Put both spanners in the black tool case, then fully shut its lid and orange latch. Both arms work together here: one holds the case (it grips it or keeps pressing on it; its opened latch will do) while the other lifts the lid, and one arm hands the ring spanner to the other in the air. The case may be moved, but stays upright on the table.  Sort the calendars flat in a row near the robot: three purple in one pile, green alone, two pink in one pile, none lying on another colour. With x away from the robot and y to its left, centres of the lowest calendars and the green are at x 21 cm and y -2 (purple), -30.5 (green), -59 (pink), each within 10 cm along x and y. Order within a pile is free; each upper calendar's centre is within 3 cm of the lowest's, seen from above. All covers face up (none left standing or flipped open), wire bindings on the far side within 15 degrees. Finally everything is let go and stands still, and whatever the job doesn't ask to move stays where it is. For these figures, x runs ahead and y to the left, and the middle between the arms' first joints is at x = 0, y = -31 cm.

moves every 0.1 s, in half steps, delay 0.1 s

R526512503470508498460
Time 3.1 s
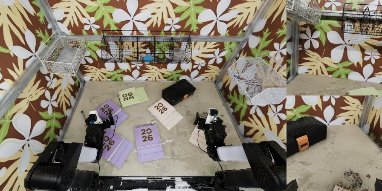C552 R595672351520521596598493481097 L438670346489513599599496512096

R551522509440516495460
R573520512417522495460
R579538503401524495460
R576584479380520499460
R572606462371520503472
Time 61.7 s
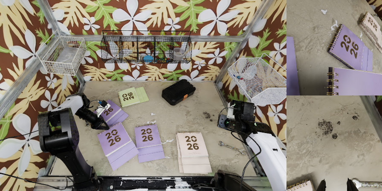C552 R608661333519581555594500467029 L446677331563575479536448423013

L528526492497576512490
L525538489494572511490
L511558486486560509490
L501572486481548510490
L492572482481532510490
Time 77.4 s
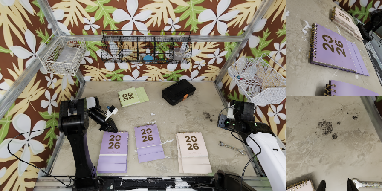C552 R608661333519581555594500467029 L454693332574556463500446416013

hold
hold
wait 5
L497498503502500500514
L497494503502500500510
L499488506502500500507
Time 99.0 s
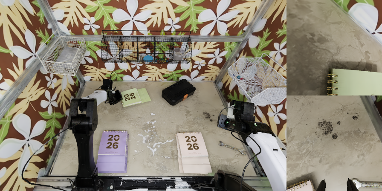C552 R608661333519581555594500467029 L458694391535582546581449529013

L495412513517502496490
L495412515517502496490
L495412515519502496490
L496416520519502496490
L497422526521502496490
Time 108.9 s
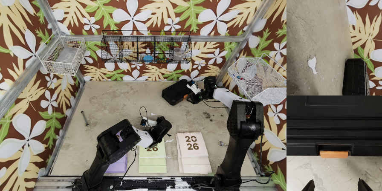C552 R583685391467582546582501558056 L533689349527542586524410536012

L528466512507502475500
L528466510507502477500
L527468510507504477500
L527470510507504479500
L523474509506504483500
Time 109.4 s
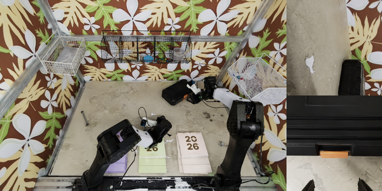C552 R583685391467582546582501558056 L534688350528540587520409536012

L519480506504504489500
L513486505504504493500
L508492502
hold
hold
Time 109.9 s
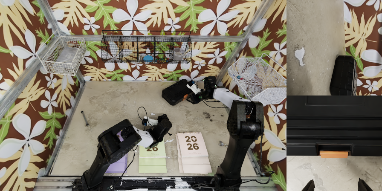C552 R583685391467582546582501558056 L537685351532536588513407533012

hold
hold
R489516512500504500500
R478532524
R473536531500506500500
R468530534
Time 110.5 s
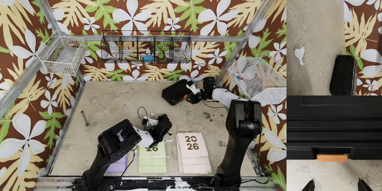C552 R582690393467583546582501557056 L537685351533536588514407533012

R473510531
R479496532504504501500
R489492522504504501500
R493494513
R492498507502502500488
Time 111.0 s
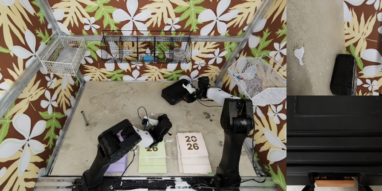C552 R579692397468583546583501556056 L537685351533536588514407533012

R493496505502502500488
R493496505502502500494
R493496505
R493498505
R493496505
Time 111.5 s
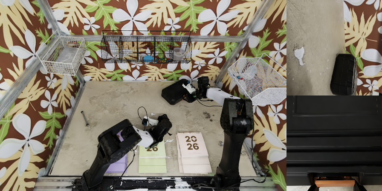C552 R578692397468583546584501555044 L537685351533536588514407533012

R495496505502500500460
R497496503502500500460
R500498502502500500466
R500498502502500500466
R500498502502500500466
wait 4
R502502500509498506490
R503506497514498509490
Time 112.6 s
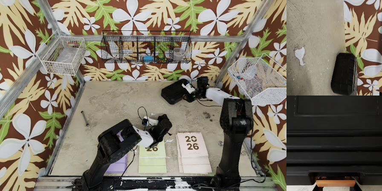C552 R577692398468582548584501555035 L537685351532536587514407533012

R506506491525498516490
R512506482529500518490
R515508479536500522490
R517508477540500525490
R515508477541500527490
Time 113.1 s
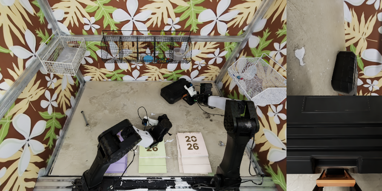C552 R577693398457563565584501555035 L537685351532536587514407533012

R513508476543498528490
R513508478542498525490
R512508484542498525490
R496506483529500518490
R479504475516504510490
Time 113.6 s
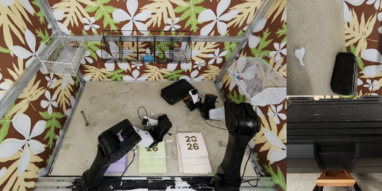C552 R578694394449535578584500555035 L537685351532536587514407533012

R453502461505512503490
R429502450502516500490
R410502442498520500490
R405502439497520497490
R414502443497524497490
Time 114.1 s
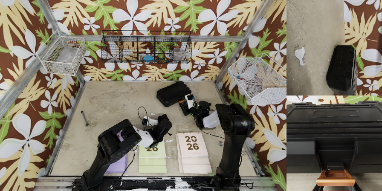C552 R564694385454531583588501548035 L537685351532536587514407533012

R426502445497528497490
R452502457497526497490 L493532523500498502500
R474502470497524495490 L486562546501498504500
R496500483497520495490 L487566550
R509502488497516495490 L490546545
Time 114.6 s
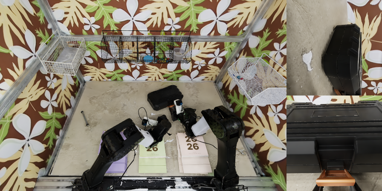C552 R549694377462531587592501540035 L534695355528539587518408535012

R514500491497512495490 L507502526505504495500
R500500500500500500490 L500500500500500500500
L500500500
L499502496
L497502497
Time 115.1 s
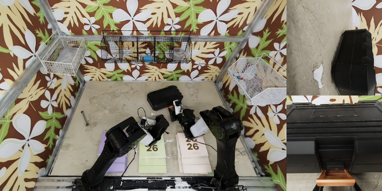C552 R549694377463531588592501539035 L534696356528538588517408534012

L497496503500498498500
L496490509503494495500
L495490513503496495500
L496492518501496494500
L497492516501498494500
L499492514501498494500
L502492511
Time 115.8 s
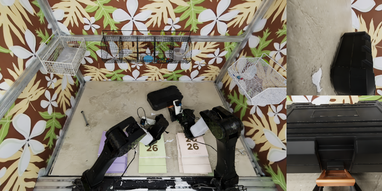C552 R549694377463531588592501539035 L532696357526538589517408534012

L505492507
L505492507
L505492507
L505494507
L503496505
hold
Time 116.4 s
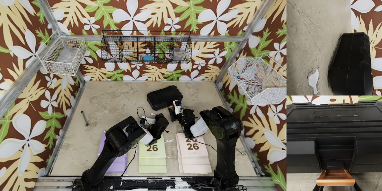C552 R548694377463531588592501539035 L533695358526537589515407534012

hold
hold
hold
hold
L501500506
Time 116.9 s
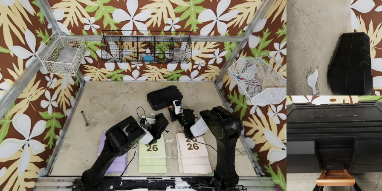C552 R548694377463531588592501539035 L533695358527537589514407534012

L499500512502502498500
L499500512
L497500514
L499496514
L499494512
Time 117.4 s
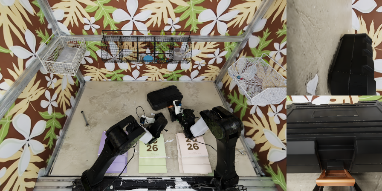C552 R548694377463531588592501539035 L532695361528536589513407534012

L497494514
L497498514
L497498512
L497500514
L495500513
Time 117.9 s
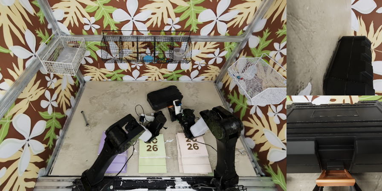C552 R548694377463531588592501539035 L532695363528536589512407534012

L497500512
L495500513
L497498514
L497500512
L495500513
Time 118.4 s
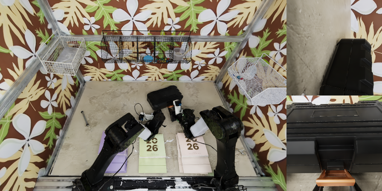C552 R548694377463531588592501539035 L531695366528535589511406533012

L495502513
L496502511
L493502513
L490502516
L488500518
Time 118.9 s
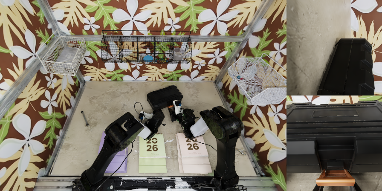C552 R548694377463531588592501539035 L531695367530535589512407533012

L486500517501498506500
L484500515501496506500
L500500500500500500500
hold
hold
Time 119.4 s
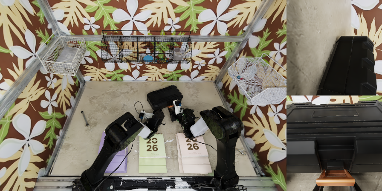C552 R548694377463531587592501539035 L531695368531536588512407534012

hold
L487482505501496504513
L475464511503492507513
L469438522503492507527
L462412533505490505520
R501502496 L457384550505490505511
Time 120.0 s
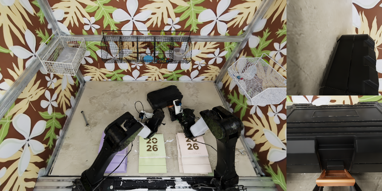C552 R548693378463530588592501539035 L531693367532539587515408536044

R501506496 L451364565505490503500
R501508494 L446352582508488500500
R504512493 L437348595511486498500
R502518490492500498490 L428372595505486503500
R502518490492500498490 L426410586494488511500
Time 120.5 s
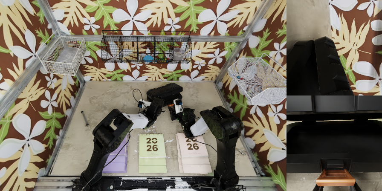C552 R549692378463528588592501538035 L527670381531533589510406532044

R502514492494500499490 L440444569484494515500
R501506496 L459444559485500513500
L465454558485502513500
L465472558483504513500
L476502534483504513500
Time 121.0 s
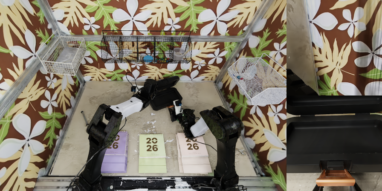C552 R549694377463531588592501539035 L518656398526539588511408538045

L488520508485506511500
L500524490490506510500
L506516489494506509500
L508510490496506507500
L508508491496506507500
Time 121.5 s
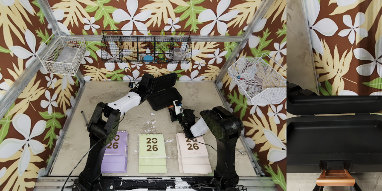C552 R549694377463531588592501539035 L515658400525544586514410542045

L506506493497504505500
L505502495
L505498497
L504496499
L504494501
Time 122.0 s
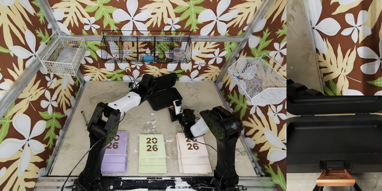C552 R549694377463531588592501539035 L515659399525547585517412544045

L502494500
hold
hold
hold
R502500500500502500520 L489482465
R502500500500502500520 L476464429
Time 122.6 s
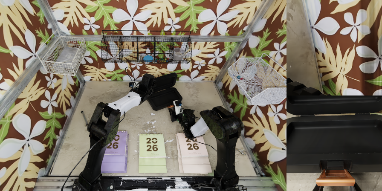C552 R549694377463531588592501539036 L515659399525547585517412544045

R507470487500500500518 L438468407497502514493
R511436476 L404462406497504526493
R528400463499498487500 L368478420491508541500
R541376462497496475500 L341506429485512552500
R569396445486490450500 L327532430475514558500
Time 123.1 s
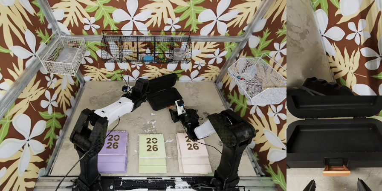C552 R551680371463531588592498539053 L499657382521555581533418547038

R596438426470488430500 L327548422470518563500
R621504401450486418485 L334550415468522563500
R631544385436482415485 L339548412466524562500
R635558376432478416491 L337546410464524556500
R634554369431476420500 L339546410460524551500
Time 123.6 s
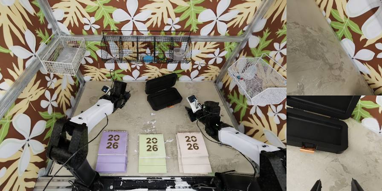C552 R575668358480557580583466544039 L466665370504574567563446556038

R629540366433472432500 L338548406456524542500
R629528366434470443500 L342550405454524535500
R627518366433472459500 L345550401451524528500
R621512364431470471500 L350550400449524526500
R613510365430470481500 L359552402450524524500
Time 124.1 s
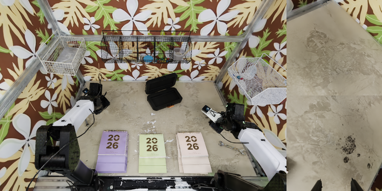C552 R606672336502585552567460563038 L432672357491588546576476561038

R606514367429470489500 L369558406450524522500
R586540375431464499500 L396566424456524513500
R573556387437460507500 L415566439462522506500
R552568409448458513500 L446548458473518502500
R538570428458458515500 L464530470482514500500
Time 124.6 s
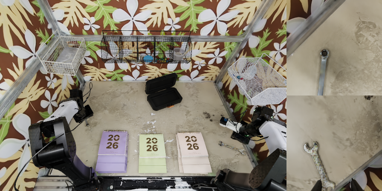C552 R628680316501599517557486581038 L409684345487596523583498556038

R522548456472466515500 L484512480490510500500
R513530470481472510500 L493502486494506499500
R506508483491482506500 L496500489
R503496488493488505500 L496500489
R502494492495494505500 L497500487
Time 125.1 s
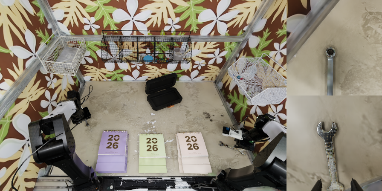C552 R631688311494600506545498589038 L407685345487597521586500551038

R500494490495496505500 L497502485
R498494489495498505500 L497502487
R496494489495498505500 L500502492
R496496491495498505500 L501500494
R494498491495500505500
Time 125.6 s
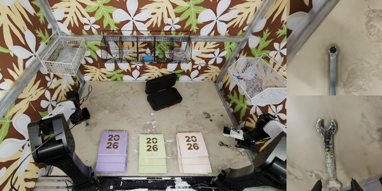C552 R632688311494600505544498590038 L407685343488597519586500552038

R494500491495500505500
R495500493
hold
hold
hold
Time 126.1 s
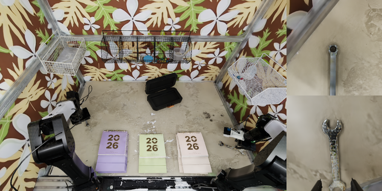C552 R631688310492600503544501590038 L407685343488597519586500552038

hold
R506520501500494498500 L502518502
R510542502500488498500 L501536504
R510546502500486498500 L503544507502500502500
R508544500500488498500 L503546507
R506538501503492497500 L500544510
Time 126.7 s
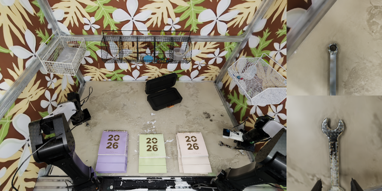C552 R632693310491600501539502592038 L407689343488597519586500552038

R503540503503494497500 L497544514
R500538500 L497540512
R500532500 L500536508
R502524500 L503528505
R500522500 L503524505
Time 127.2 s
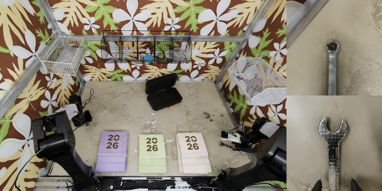C552 R633697310491600502537501593038 L407694344488597520586500552038

R498522498 L503524503
R497520497 L502524500
R498518498 L502522500498498500495
R497516497 L502522498498498500495
R497514495 L504518501
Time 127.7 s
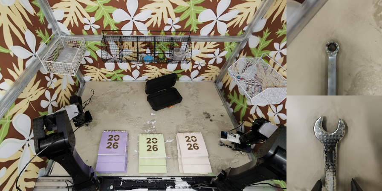C552 R633699310492600503537501593038 L407695344488597521586500552034

R495512495 L504518499
R495512495 L504516499
R495512495 L504516499
R495512493 L505516497
R495508495 L504516499
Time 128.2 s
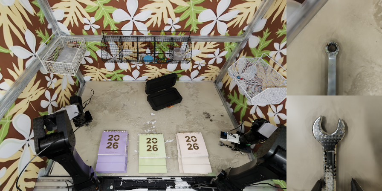C552 R633700310492600502537501593038 L407696345488597521585500552034

R498504498 L503514497
R498504498 L502508498
R498504498 L502508498
R498504498500500500489 L500510498498500502493
R498504498500500500489 L500510498498502502493
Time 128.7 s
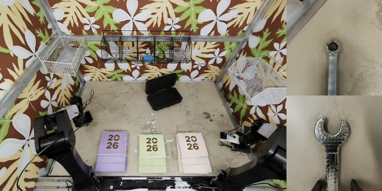C552 R633700310492600502537501593036 L407696344488597520585500553032

R498504498500500500487 L502510498498502500489
R498504498500500500493 L505510497498502500492
R498506498500500500490 L505510497498502500490
R498506500500500500493 L505510495496502499494
R498506500500500500491 L506510493497502497492
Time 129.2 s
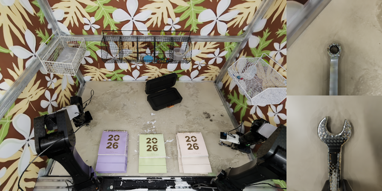C552 R633700310492600502536501593015 L406697345486597521585501553014

R498506500500500500495 L506510493495502497494
R498506500500500500487 L506510491495502497488
R498506500500500500487 L506512491495500497489
R498506500500500500487 L506512491495500497490
R498506500 L506510491495500497490
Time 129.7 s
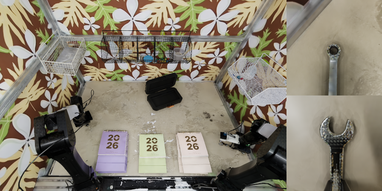C552 R633700310492600502536501593014 L406697345486597521585501553011

R498506500 L506512491495502497490
R498506500 L506510491
R498506500 L506510491
R498506500 L506512491
R498506500 L506512491
R498506500 L506510491
R498476500 L508480490
R498446500 L509450488
R490422508515500487490 L535414489513498488490
R488402520535502473490 L559382490531494480490
R474398537558502459490 L601364497557496465490
R457408550571502454490 L629364509573500454490
R429434585564488469490 L656388515578510441490
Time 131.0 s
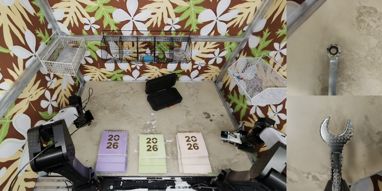C552 R628687311509597522533476591014 L419683340499593536583481553011

R414448615551474482490 L669400524579518435490
R402460641536462495490 L675402531583522430490
R394472643527460500490 L676390538587524429490
R389470646522458501490 L676378540581536427490
R387460656526456502490 L673366541575548428490
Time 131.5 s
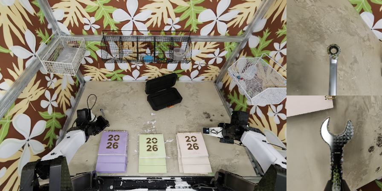C552 R604686330502593537504463593014 L451680336539568562569434528011

R384454661528458502490 L672356539568558429490
R378456658526460503490 L674360527565566428490
R373460655521466507490 L673366515560570429490
R369460652517474508490 L667366505560572431490
R366462649512478509490 L641362502556566440490
